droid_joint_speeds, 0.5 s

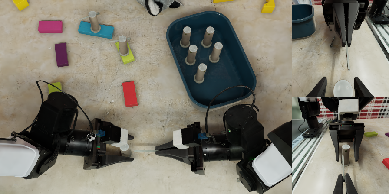R joints 31 107 13 70 -58 -21, 179 -30 61, -1 98 -21, 100 1 -1, 3. L joints -29 96 19 31 53 40, 189 45 38, -1 -91 -42, -100 2 -1, 43. Camera -2 0 853, 36 0 -93, 0 -100 0

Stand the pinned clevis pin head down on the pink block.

[0.01, 0.00, 0.00, 0.00, 0.01, 0.01, 1.00, 0.00, 0.00, 0.00, 0.00, 0.00, 0.00, 0.52]
